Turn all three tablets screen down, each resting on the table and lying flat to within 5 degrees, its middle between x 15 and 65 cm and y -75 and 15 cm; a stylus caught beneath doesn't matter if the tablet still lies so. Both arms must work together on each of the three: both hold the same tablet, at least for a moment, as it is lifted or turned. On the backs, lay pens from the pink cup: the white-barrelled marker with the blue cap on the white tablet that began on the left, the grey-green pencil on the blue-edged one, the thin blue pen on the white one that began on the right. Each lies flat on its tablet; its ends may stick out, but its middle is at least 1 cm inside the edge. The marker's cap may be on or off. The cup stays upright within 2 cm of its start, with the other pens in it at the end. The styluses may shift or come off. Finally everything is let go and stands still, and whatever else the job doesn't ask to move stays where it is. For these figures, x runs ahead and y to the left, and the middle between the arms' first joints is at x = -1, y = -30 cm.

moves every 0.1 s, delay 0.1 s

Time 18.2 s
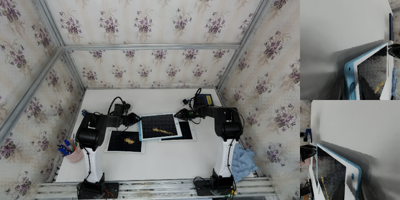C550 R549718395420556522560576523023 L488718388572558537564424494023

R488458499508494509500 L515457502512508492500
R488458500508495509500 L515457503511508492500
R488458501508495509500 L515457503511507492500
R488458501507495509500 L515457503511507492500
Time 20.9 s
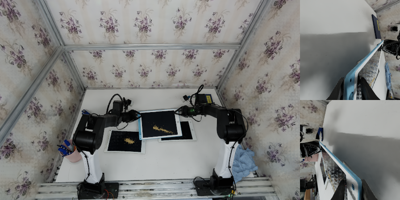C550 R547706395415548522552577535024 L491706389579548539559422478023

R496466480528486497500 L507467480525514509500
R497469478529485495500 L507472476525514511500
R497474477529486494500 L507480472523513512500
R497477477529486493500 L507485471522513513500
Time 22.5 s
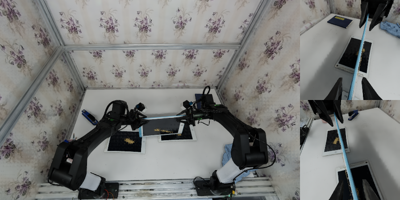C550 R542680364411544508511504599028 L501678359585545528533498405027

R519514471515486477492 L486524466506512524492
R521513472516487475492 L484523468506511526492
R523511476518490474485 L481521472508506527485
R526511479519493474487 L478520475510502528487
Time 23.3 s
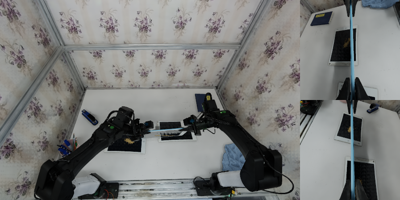C550 R544677346419558508489472595006 L504676340576560524509527404006

R515503546528511487495 L474510535524496514495
R512510559526512486495 L472517547521495514495
R511514563523513486495 L472522551519495513495
R511517563520514486495 L472524552516495514495
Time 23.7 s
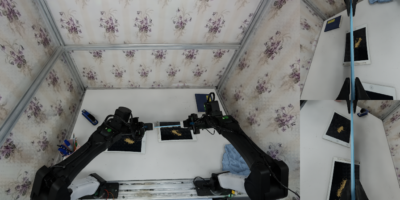C550 R542674352419554521491452587006 L502673347575555536508547412006

R512516563518514487495 L472523553514494513495
R512514562517514488495 L472520552513494513495
R512511563517514488495 L471518554513494513495
R511506564518514488495 L470514555514493512495
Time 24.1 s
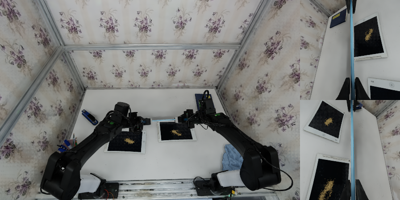C550 R539678364421554529493445583006 L499679360573555541506554416006

R511504564518514488495 L470512556515493512495
R511505564518514489495 L470512556515492511495
R511505565517514489495 L470512556514492511495
R511505564517515490495 L470511556514492511495
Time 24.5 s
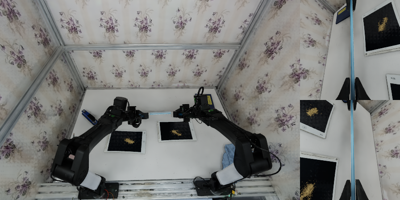C550 R536680377423552536494438578006 L495681374572553546505562422006

R511503564517515490495 L469510557514492511495
R511503564518515491495 L469509557515491511495
R511502564518515491495 L469509557515491510495
R510504564519515492495 L469510557516491509495
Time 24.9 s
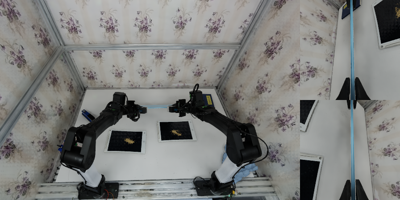C550 R533682390425550543496431572006 L492683388571550550503569427006

R510504565520516492495 L469511558517490509495
R510504564521516493495 L469511558518490509495
R510508563522516493495 L469514556519489508495
R511510561523516494495 L469516555521488508495
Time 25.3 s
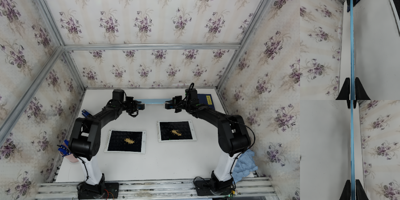C550 R530686403426545550497423564006 L489688401570545556502576435006

R511511557523516494495 L469517551521488507495
R514518543520516494495 L470523538518488507495
R516523531518515494495 L471527526516488507495
R519516524515514495495 L474519518513488507495
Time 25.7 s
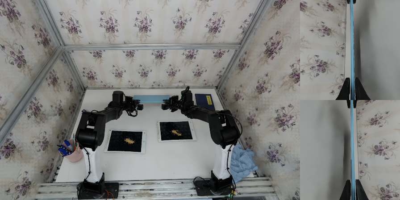C550 R526695412428538558498415553006 L486697412568538563502585447006

R521517521508514494514 L473520514505487507514
R522516521502513493507 L474518514499488507507
R521509522502514494520 L476512514500488506520
R523504524504514495513 L479513513499489505512
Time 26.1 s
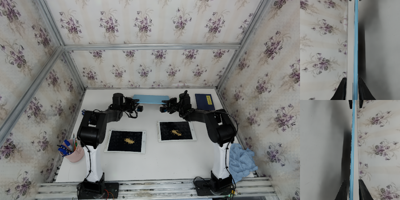C550 R525699412429538559497414551019 L485699414566535566502587451019

R521506523505514496525 L484519508499489505524
R518511520506514496517 L488523506500489505517
R515516515506514496520 L491528500499490504521
R515521511506514497512 L491535495498491504512
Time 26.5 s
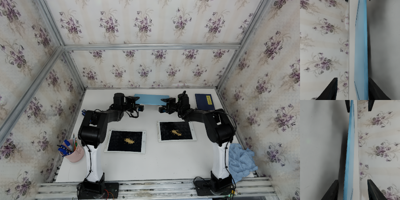C550 R523700412429538560496413550046 L486699415565534568502589454046

R520526507504514497511 L485542490496490504510
R525529506503514497505 L481545489495490504505
R528527507502515497500 L478542488495490504500
R528523507502515497500 L478538489494490504500
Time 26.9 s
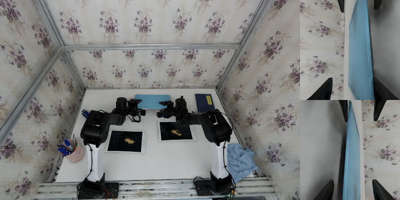C550 R521708407429538559495414550059 L489707410565535567501588453059

R527518504499514497500 L478533487492490504500
R527515502496514496500 L478530484489490504500
R527513497494514496500 L478527479486490504500
R527508494492514496500 L478523475485490505500
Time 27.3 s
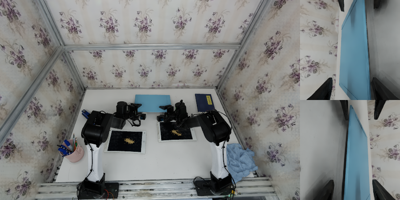C550 R521713403429542557494416554059 L489712406565538566501586449059

R528504489490514495500 L478518471482490505500
R528506488488514494500 L478518470481491506500
R528506494490514494500 L477520475482491506500
R526490501495513495500 L477510480485491506500
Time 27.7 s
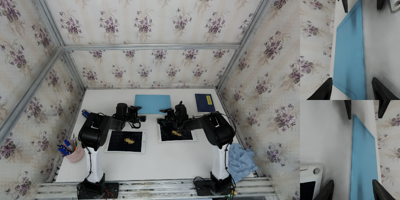C550 R521714394430549552494423564059 L489711398566544562501581441059

R526476505498513496500 L478498483487491506500
R525477509500513496500 L479498486490491506500
R524483512502513496500 L479505489491492506500
R524497514501513495500 L478518492491491506500
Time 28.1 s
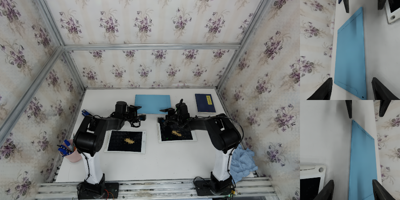C550 R521707392430550551494425566059 L489704396566545560502579439059

R525503515501512495500 L478525493490491506500
R525501517502513495500 L478523495491491506500
R525499518503513495500 L478523495492491506500
R522499516503512496500 L481520495493492506500
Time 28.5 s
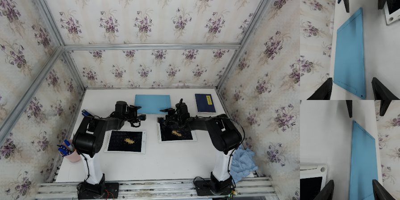C550 R522708391431552551494426567059 L488707394564549559502577436059

R519498514503510496500 L484514497495494505500
R515498511502508497500 L488505501498496503500
R510498507502505498500 L493499502
R505499503 L497497502
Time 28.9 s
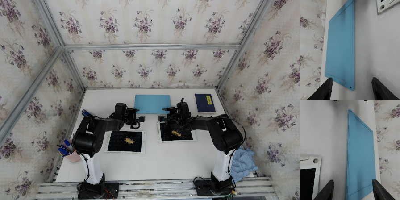C550 R526708394437553557497425566059 L485711393559555560502573432059

L501497500
L501498500
hold
hold
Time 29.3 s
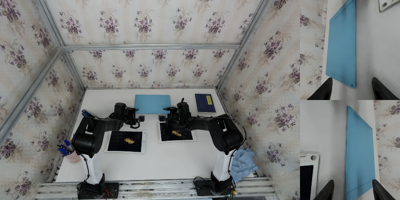C550 R527708395438553558497425566059 L484711393558554560502573432059

hold
R497501498496502503500 L498503498496499498500
R495502496491504506500 L494507496492496497500
R492502493486507510500 L488510495486493495500
R489503491482509512500 L483512494482491493500
R486501489479511514500 L479511493479488492500
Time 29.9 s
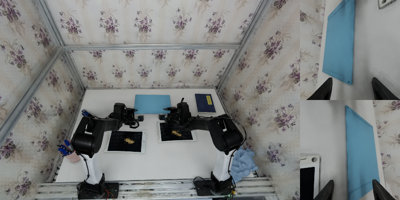C550 R527709395439554557505430571059 L481712393556558559506569428059

R482500488478511514500 L479509493478487490500
R479498487478511514500 L480505494478487490500
R480496489478512514500 L481503495478486489500
R480495490478513514500 L481501495479486489500
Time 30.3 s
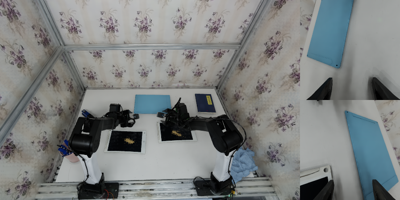C550 R523710390438558552523451584059 L472717390552567554523549416059

R481494491478514514500 L481501493479486489500
R481494490478514514500 L481501491479485489495
R481494489478514513500 L482500491479485489495
R481494489478514513495 L483499490479485489500
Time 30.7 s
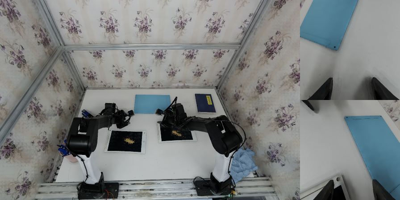C550 R519710387437561548538470588059 L465718388550572549538532413057

R481493489478514512495 L484498490479485489500
R481493489478514512500 L484497488479485489500
R482493489478515512500 L485497487479484489500
R482493488478515511500 L485496486480484489500
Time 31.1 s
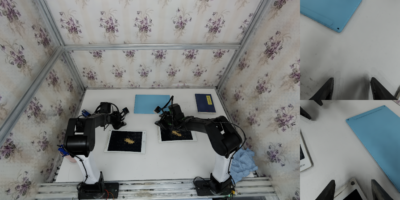C550 R515710382437564543554497584055 L458719384548577542556510418055

R482493488478515511500 L486495486480484489500
R482492487479515510500 L486494486480484489500
R483492487479516510500 L487493486480483489500
R483492487479516510500 L488492485480483488495
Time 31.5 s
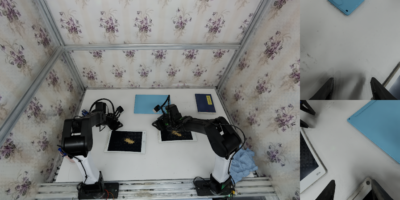C550 R511710379437567539564517575055 L453719380547580536568493427055

R483492487479517509500 L488492483480483488495
R483492488479517509495 L489491483480483488500
R484491487479517508495 L489490483480483489500
R484491487479517508500 L491488483481483489500
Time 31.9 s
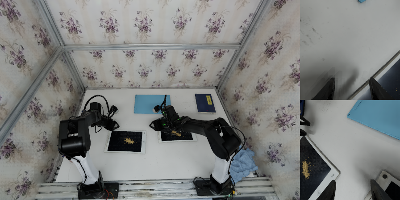C550 R507709374437570534574539555051 L446717375549582529579472446051

R485491486479517508500 L491488483481483489500
R485492485479517507500 L492487482480483489500
R485492485479518507500 L492487482480483488500
R485491485479518506500 L493486481480483488500
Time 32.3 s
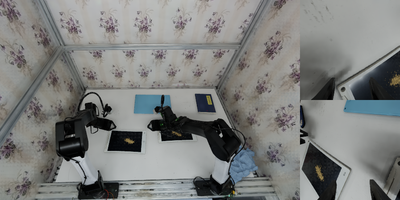C550 R504709369438573530578553532051 L442715371550583524584459466051

R486491485480518506500 L494487480480482488500
R487491485480518506500 L495485480480482488500
R487491484480518505500 L495484480480482489500
R487490485481518505495 L495483483481483489495
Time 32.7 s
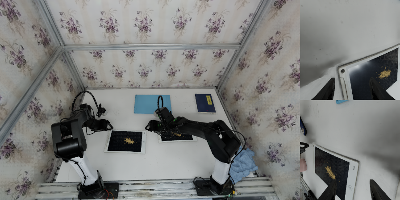C550 R502708364439575526579561509051 L439713366553582520585448487051

R486489486482518505495 L495484484482483489495
R485493489485516505500 L497490488485485490500
R484497492488513504500 L498495491488487492500
R486503495493509503500 L501502495491491493500
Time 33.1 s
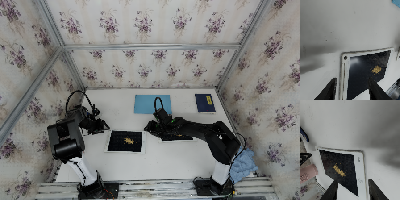C550 R498707359439576522575564482047 L435710363556581517581442510046

R487508498496505502500 L503507497494494494500
R489511501498503501500 L504510497495496495500
R491513502 L504511496495498496500
R493517500 L505511496495499496500
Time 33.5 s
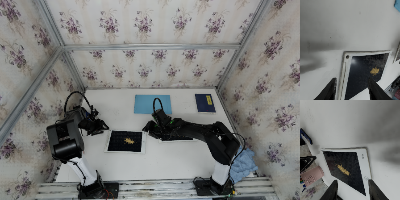C550 R497707359438575523572566476047 L435711363556581518579441515046

R495519499 L505512495495499496500
R496521497499499497500 L506514494494499496500
R497523496499498496500 L507515493494499495500
R497524496499498495500 L507515494494500495500
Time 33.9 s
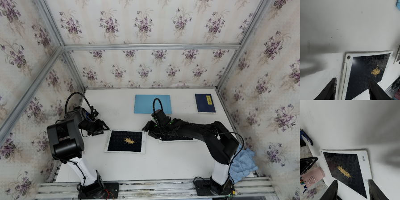C550 R496708359438575523571566476047 L435712362556581518579441516046

R497521496499498496500 L506513494494500496500
R497519496500498496500 L506510495495500496500
R497516497500498497500 L506508495495500496500
R497516497500498497500 L506508495495500496500
